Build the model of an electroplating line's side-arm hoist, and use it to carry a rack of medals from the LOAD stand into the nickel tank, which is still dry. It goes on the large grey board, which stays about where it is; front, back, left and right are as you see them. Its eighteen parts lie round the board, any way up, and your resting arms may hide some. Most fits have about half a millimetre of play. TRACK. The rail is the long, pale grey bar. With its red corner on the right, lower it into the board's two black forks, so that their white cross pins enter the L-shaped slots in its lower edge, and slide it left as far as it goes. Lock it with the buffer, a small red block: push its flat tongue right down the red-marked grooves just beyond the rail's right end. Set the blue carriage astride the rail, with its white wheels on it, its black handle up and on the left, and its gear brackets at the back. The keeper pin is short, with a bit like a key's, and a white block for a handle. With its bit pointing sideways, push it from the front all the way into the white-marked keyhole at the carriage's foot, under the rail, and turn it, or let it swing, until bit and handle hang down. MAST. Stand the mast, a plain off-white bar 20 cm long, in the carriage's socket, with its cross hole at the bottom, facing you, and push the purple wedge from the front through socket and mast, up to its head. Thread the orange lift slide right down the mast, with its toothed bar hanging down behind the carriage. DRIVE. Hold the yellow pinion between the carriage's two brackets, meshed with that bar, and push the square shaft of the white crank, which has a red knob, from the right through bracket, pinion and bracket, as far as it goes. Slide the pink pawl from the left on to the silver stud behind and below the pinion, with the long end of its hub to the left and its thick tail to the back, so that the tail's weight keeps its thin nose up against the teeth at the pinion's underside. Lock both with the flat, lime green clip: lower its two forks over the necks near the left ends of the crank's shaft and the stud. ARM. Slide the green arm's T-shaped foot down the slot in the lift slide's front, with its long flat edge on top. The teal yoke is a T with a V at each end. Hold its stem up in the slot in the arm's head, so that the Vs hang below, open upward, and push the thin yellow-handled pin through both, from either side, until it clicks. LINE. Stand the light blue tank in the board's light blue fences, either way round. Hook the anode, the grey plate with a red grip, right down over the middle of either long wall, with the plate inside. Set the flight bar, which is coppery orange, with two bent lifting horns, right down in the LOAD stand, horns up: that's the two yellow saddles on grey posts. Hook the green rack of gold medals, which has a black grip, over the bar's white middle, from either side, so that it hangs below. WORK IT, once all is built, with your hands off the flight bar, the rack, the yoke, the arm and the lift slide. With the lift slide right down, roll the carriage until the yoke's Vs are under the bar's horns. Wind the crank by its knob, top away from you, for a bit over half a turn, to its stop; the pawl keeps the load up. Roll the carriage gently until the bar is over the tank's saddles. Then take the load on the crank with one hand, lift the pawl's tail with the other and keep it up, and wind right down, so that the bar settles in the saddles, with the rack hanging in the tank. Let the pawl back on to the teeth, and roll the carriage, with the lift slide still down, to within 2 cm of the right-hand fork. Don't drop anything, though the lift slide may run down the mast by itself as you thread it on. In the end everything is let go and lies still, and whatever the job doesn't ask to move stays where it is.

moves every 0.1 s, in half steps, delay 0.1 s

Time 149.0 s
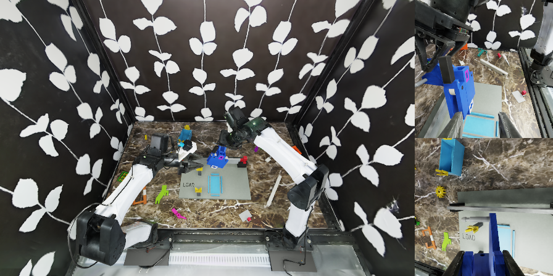C550 R517659372464586535592540496036 L495653343595530510512495401037

R550552569515504458490 L552578552537490527500
R551552565513506458490 L553576554538486525500
R550550563513504458490 L555574554538484525500
R542542552511504467490 L539556549532484518500
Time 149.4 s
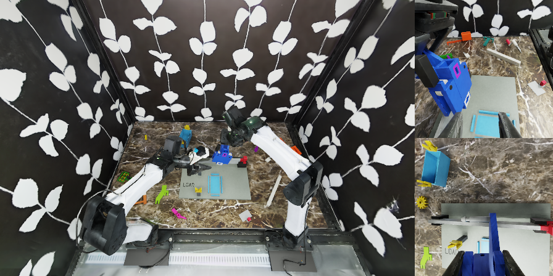C550 R522663379477588542596526498036 L504664347591540515512509401037

R541540546510504469490 L541554546534484515500
R537540547510504469490 L545556539536482515500
R537544549510504469490 L557566535538482514500
R532544546508504472490 L546552531531484512500
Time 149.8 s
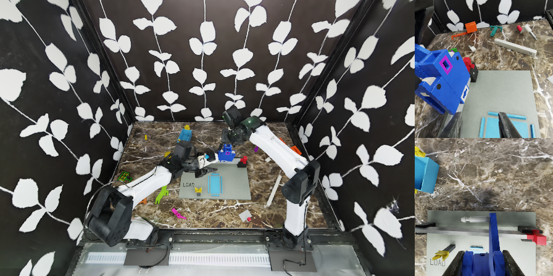C550 R525664382485588546599517499036 L511674349586545522514521403037

R532542542507504474490 L543544530534480507500
R531540538507506476490 L548540524538476504500
R530542536505506476490 L552548515540476504500
R528544535504506479490 L544540515531478501500
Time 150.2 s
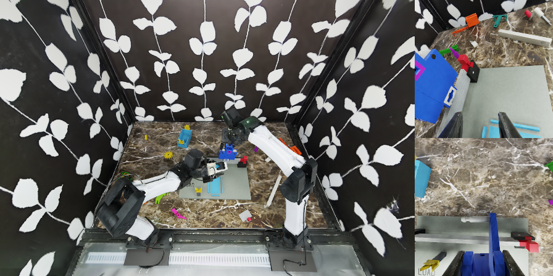C550 R527666385491587549599511499036 L520684349583547531516534407037

R527548531502504479490 L529522518530474498500
R526550527500504480490 L522506516529474492500
R525550523500504482490 L518506508527476490500
R525552521498506482490 L517508502523480491500
